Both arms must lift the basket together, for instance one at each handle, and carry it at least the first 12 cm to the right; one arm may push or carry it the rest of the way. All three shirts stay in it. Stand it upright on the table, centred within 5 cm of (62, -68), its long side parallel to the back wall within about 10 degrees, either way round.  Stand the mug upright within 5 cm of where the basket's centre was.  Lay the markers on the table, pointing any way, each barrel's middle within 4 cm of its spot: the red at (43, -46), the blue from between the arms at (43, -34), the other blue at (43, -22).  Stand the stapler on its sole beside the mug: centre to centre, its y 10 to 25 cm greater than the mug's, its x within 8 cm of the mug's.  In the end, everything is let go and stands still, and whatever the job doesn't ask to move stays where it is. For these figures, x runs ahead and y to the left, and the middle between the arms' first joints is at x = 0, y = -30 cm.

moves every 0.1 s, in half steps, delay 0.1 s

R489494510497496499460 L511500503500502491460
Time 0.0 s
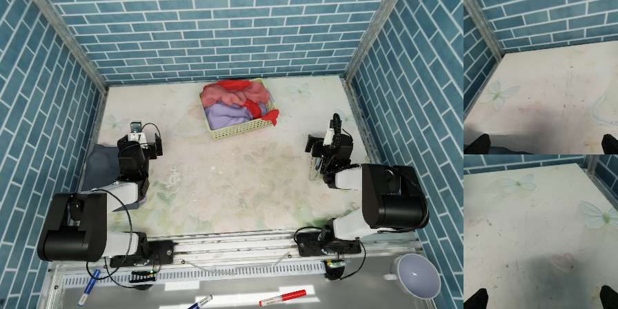C563 R584703367508548587600501490095 L416690361478532592597519517095

R477486521493494499460 L520498508502502481460
R455468539487488496460 L539496516502504463460
R437446557486484494478 L556488526502506447478
R421428565478480491488 L575480533502508429487
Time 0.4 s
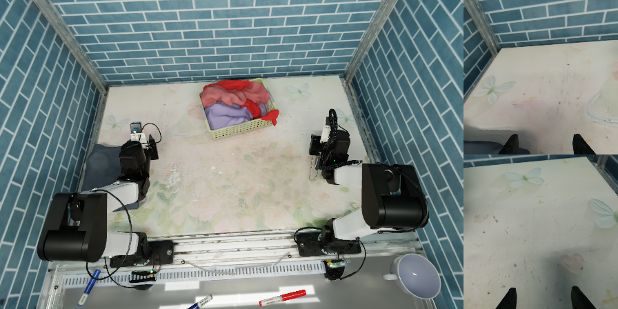C563 R581704368505552585600501493047 L417691361479534592598513517047

R414424564470480489500 L586476537500508417500
R404424558459478485500 L596480534494508409500
R399438549451478482500 L600484534489508404500
R401462535445478481500 L602488533484506403500
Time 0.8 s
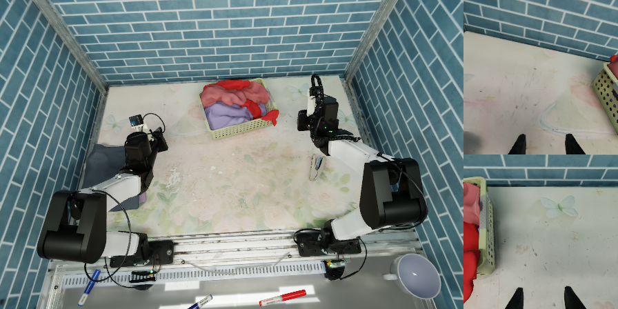C563 R563685385494558581600497509035 L431687366498538593596474513034

R406474523443480477500 L604490532480506403500
R419484517451482478500 L602492533479506410500
R427488515458482479500 L600490537479506414500
R451522514466488481500 L589502542483504435500
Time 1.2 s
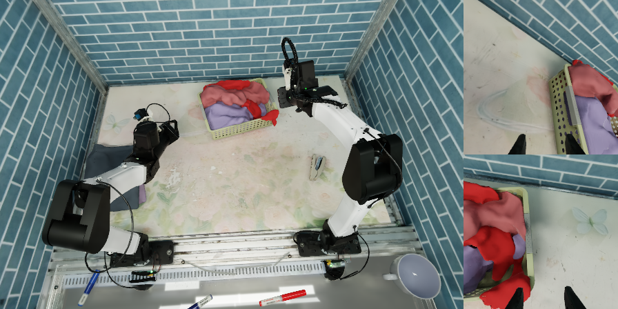C563 R546676395489571569597494522035 L444686371516541590578440514034

R469550518474492484500 L581510549487502453500
R490564512480496488500 L561514545494502470500
R499556512488498490500 L545508540500500482500
R500524509496500493500 L526488529507500487500
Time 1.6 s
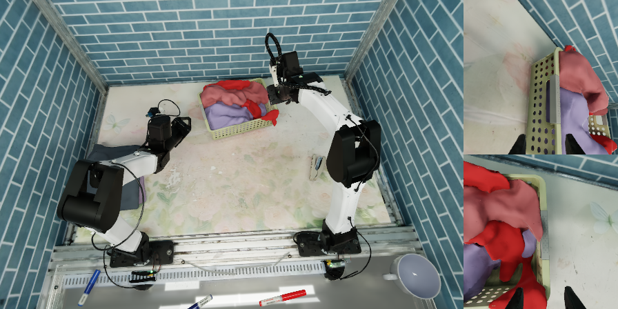C563 R539683400490582557595492529035 L456692377528546584561423522034

R500498509 L516474523509500491500
R500488509 L512468519512500492500
R500488509 L512470519511500495500
R500488509 L509472518509500495500
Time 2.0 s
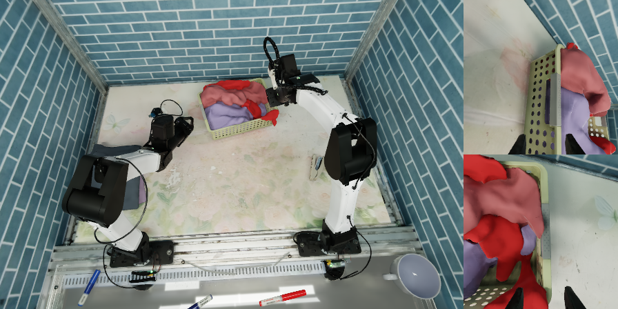C563 R539686400490583555595492529035 L458693378529546584558422522034

R499488507 L510474515509502495500
R497494504 L509478513507502496500
L505488506
R497504499 L504498503
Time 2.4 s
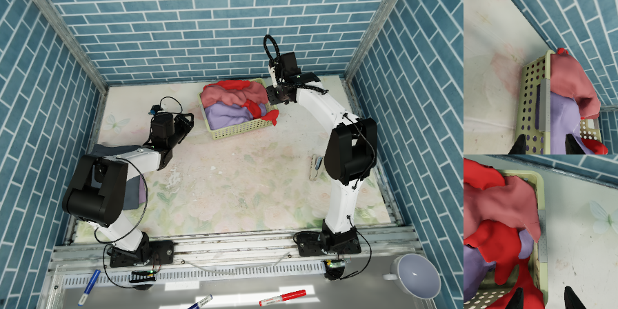C563 R539684401492582557595490529035 L459690380529542586557420519034

hold
hold
hold
hold
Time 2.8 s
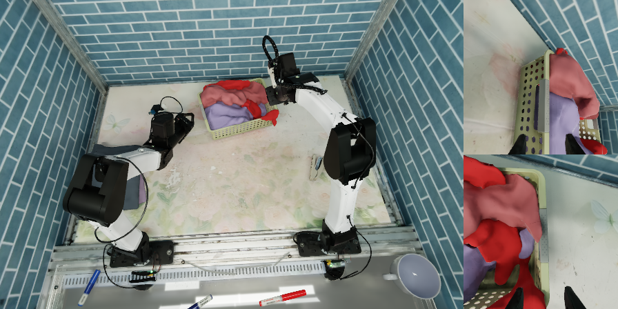C563 R539684401492582557595490529035 L459690381530542586557420519034

hold
R500510509 L509508509
R500524518 L517518520
R499542530 L528530533
R499556538499502503500 L532538540501500502500
R499558543 L533536544
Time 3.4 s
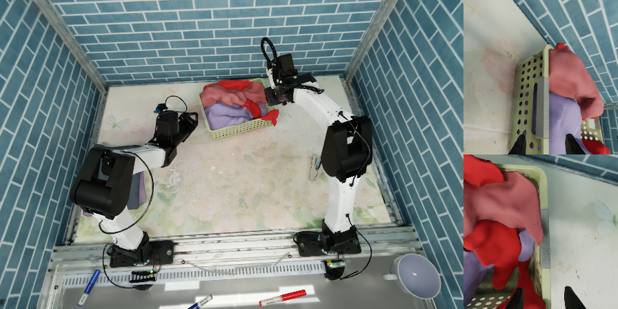C563 R538689403492583555595489529035 L463694384532542585557420518034

R498554544505502504500 L531532547
R498544539507500505500 L526524543504496500500
R500534540507500505500 L520520539504494500500
R502524535507500505500 L513516529503494501500
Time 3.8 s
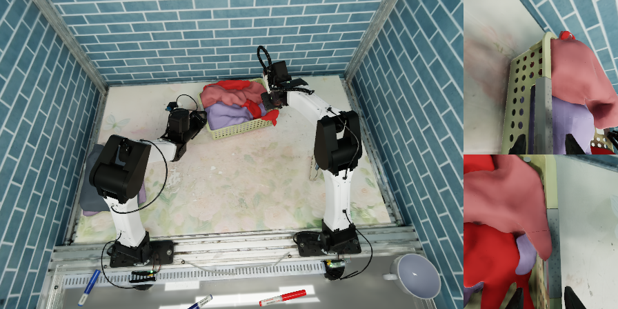C563 R537700407493584554595489530035 L470700391533542584557420517034

R503518532507500505500 L510514524503494501500
R503508523507500505500 L503508514
R502500517505500506500 L496504506
R501494515505500506500 L495504503
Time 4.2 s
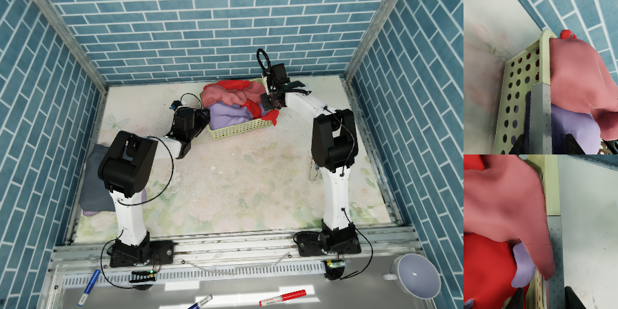C563 R537704410493584555595489529035 L472702394533541585557420517034

R502496513505500504500 L495504503
R503496510 L495504503
R503498510 L495504503
R504500507 L494504501
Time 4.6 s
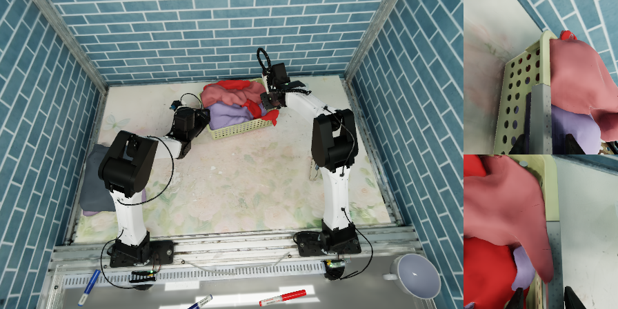C563 R537703410492583556595489529035 L472702394532541585557420517034

R503502505 L496504500
hold
hold
hold
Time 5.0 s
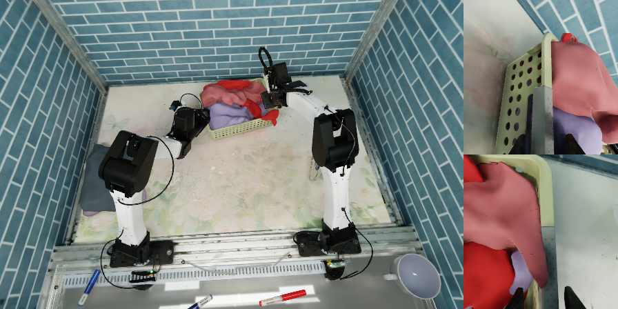C563 R537703411491582557595490529035 L472702395531541586557420517034

hold
hold
hold
R499500498500500500465 L499502498498500501466
R499500498500500500465 L499502498498500501466
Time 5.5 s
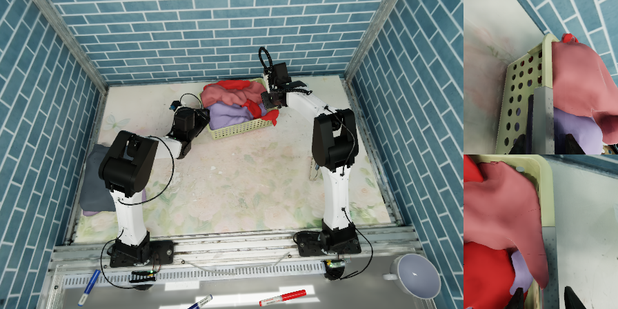C563 R538703412492582557595490529025 L471702395530541586558420518026

R495502496498498501485 L504500498499502498483
R501502497499500498486 L504500498498502496483
R501502497499500498486 L504500498498502496484
L504500498
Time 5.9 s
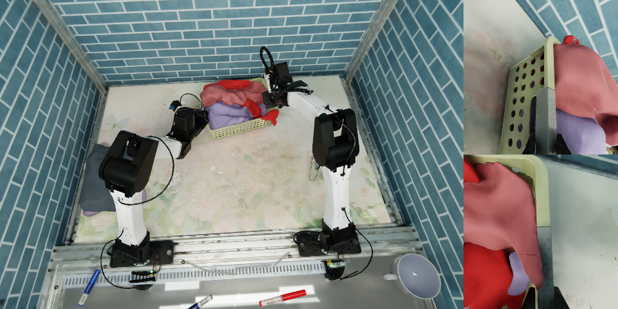C563 R538703412491582557595491528015 L471702395529541586559421518017

L504500498
L504500498
L504500498
R501484497 L504484498
R501470497 L504468498
R503440496 L505440497
R505416497 L506412499
R536412504500504500490 L535398516502506495490
R566414511503508501490 L563386535506506495486
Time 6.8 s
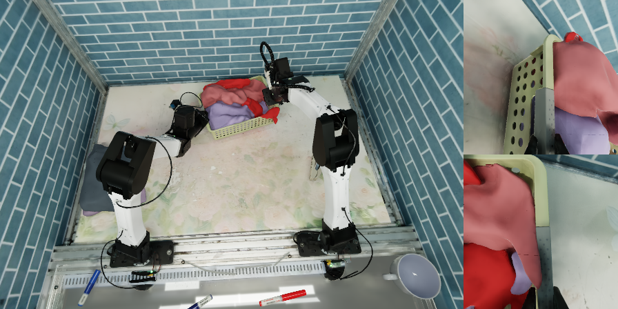C563 R538699412491583555595491529014 L471702394530545584560422521015

R595430519504512500490 L593388556514510493488
R613438528507514501490 L613392568521510489488
R617442535512514501490 L618400577525510487488
R613446537513514500490 L614402579528510488490
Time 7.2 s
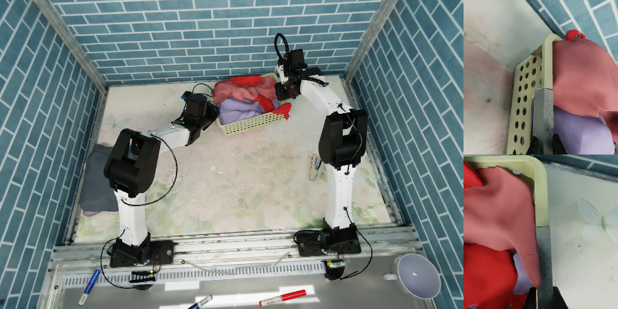C563 R552694413495586551597491524014 L484699398535553577563426523012

R605450539514514502490 L608406580528508488490
R600456541515512503490 L603408580529508490490
R598464542515512503490 L603414578527508491490
R597470540513512503490 L602420576526508489490
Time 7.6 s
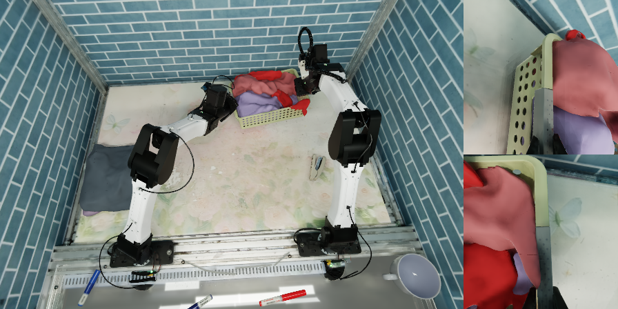C563 R571693416501585552598489516014 L503699407542552574563424518012

R590472540514510502490 L595424573526506489490
R584474538514510502490 L589428569525506487490
R565488530513508498490 L568448555522504486490
R547500526512506496490 L549466547520500483490
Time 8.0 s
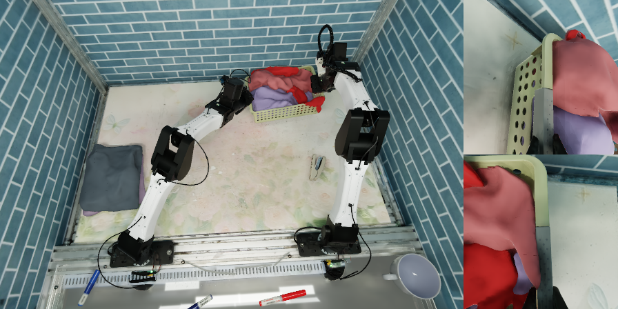C563 R587694420505584554599488509014 L519701416548549573563423511012

R523514520509504495490 L523482531518498482490
R509528513506502495490 L510494524513496482490
R504538507502502495490 L504502516511496486490
R505544502 L504508512508496485490
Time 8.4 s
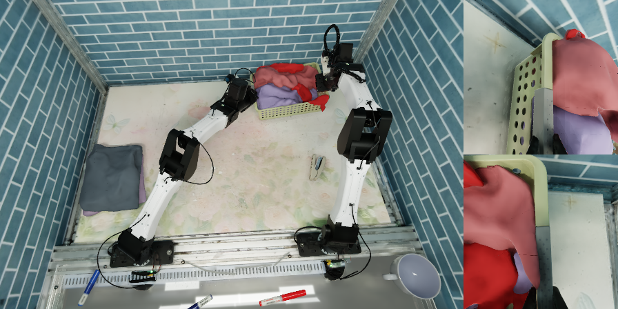C563 R591694423506582557599487508014 L522702420550544575561421506012

R504538498499504494490 L503508510506496486490
R502534499497504495490 L503508510504496487490
R500528496497504495490 L502508508503496489490
R500526496496502493490 L502508508503496489490
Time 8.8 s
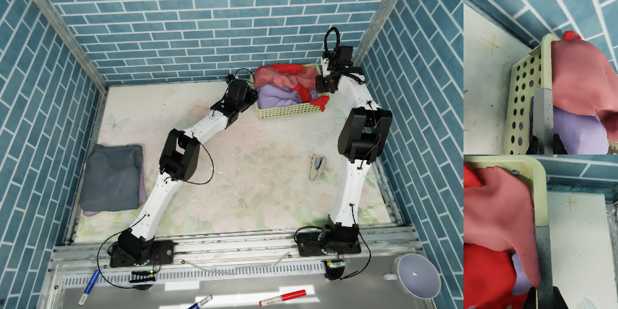C563 R592696424506581559599488507014 L523702420550542576559420505013

R500526496496502493490 L502510508503496489490
R500524496496502493490 L502510508503496489490
R499524494495502494490 L501510506502498490490
R499524494495502494490 L500510504501498493490
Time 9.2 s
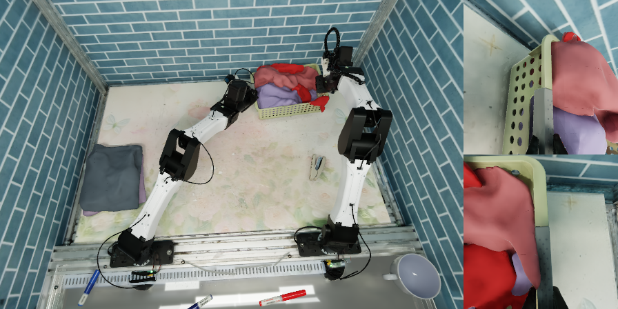C563 R592696424506581559599488507014 L523702421551541576558419505013

R497524495495502494490 L499510503
R496524493495500494490 L500510500
R496522493495500494490 L499510498
R496520493495500494490 L499510498
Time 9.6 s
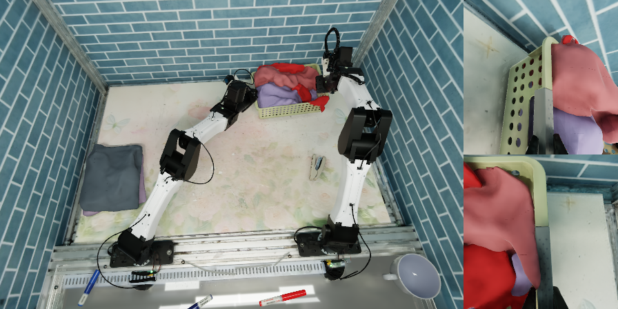C563 R592697424506580559599488506014 L523702422551537577555416504013

R495520491493500495490 L498510496
R495520491493500495490 L498510496
R497518490493500495490 L498510496
R497518490493500495490 L498510496
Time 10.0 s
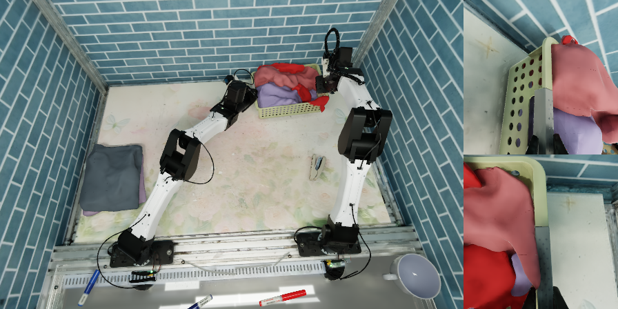C563 R592697424507580560599488506014 L523702422551537578554416504013

R497518490493500495490 L498510496
R497518490493500495490 L498510496
R497518490493500495490 L498508496
R497518490493500495490 L498510496
R495518491493500495490 L498510496
R497518490493500495490 L498508496
R497516490493500495490 L498508496
R512516489493500495490 L501504497499500503524
R528516488495502496490 L502500499500500500524
R549512486495504496490 L502500499501500502519
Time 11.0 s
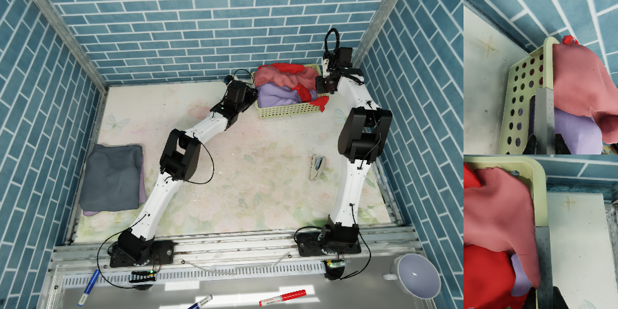C563 R592697424506580559599488505014 L523703422551538577553415506026

R569504485497504495490 L501482502506502504500
R587496485496506493490 L489472501510502506500
R597492484498506492490 L481466498511502508500
R614488482498508492490 L460452496509500509500
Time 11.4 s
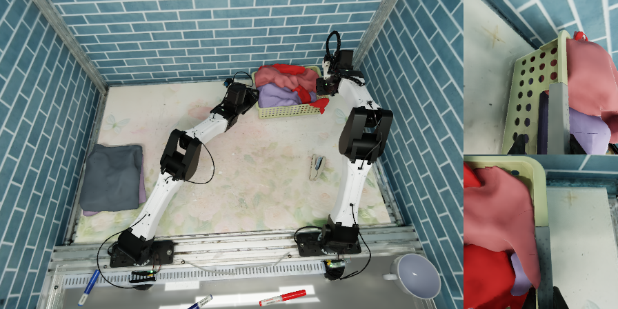C563 R593700424504581559599491505014 L524704421554537576550414507036

R630482481500512491490 L442438491506498512500
R645478480502516490490 L419424494507496514500
R657472483503520489490 L397410505509490513500
R658474485504522491490 L377408504506486512500
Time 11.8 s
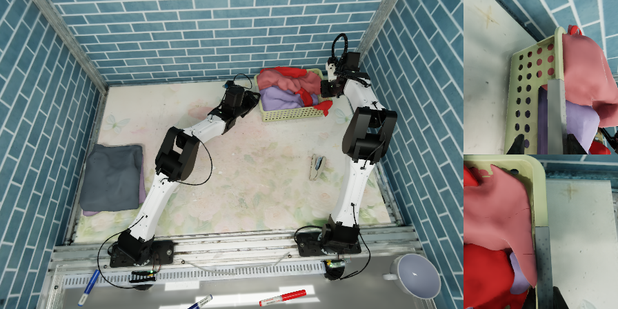C563 R598702422499582557600495508014 L523703414558539571550413507037

R643478490505522493490 L371394498505486511500
R597482496506518495490 L379370465497484504500
R554486500505512497490 L389350440492484497500
R537486502505510497490 L382352414480478492500
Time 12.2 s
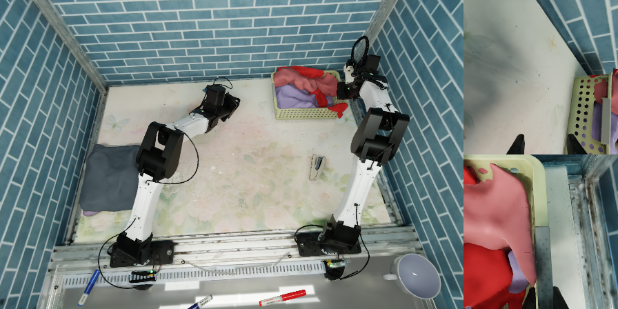C563 R613703419504582557600495500014 L501706409549554569553419525037

R537486502505510497490 L374370403473476491500
R537486502505510497490 L362400393465472493500
R537486502505510497490 L354426386461468493500
R537486502505510497490 L359442377459468494500
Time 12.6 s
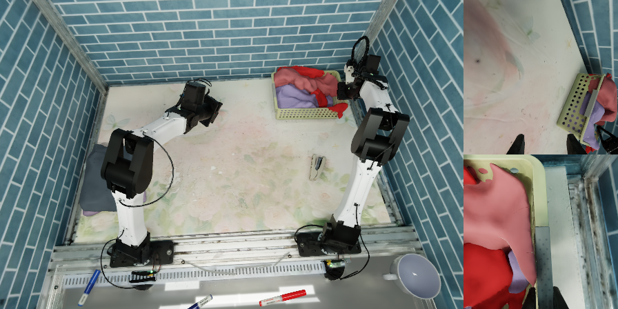C563 R613703419504582557600495500014 L483693392543565562543424549037

R537486502505510497490 L363448368459468494500
R531486504505508497490 L368450365461468493500
R529486503505508497490 L369454362461468493500
R529486503505508497490 L371460357462466495500
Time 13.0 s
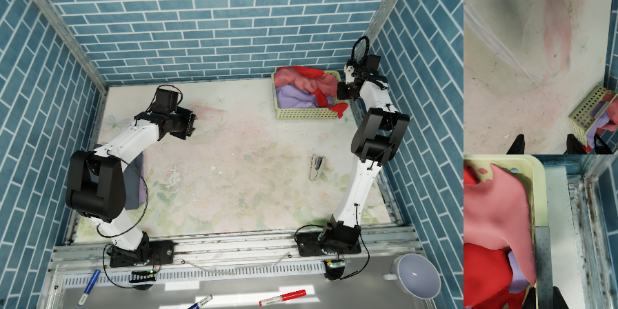C563 R613703419504582557600495499014 L461690371537578551526439575037

R527486504505506497490 L373468352462466495500
R521486505505504497490 L376476345462466495500
R511486508 L381480341462466495500
R500488509 L385484336462464497500
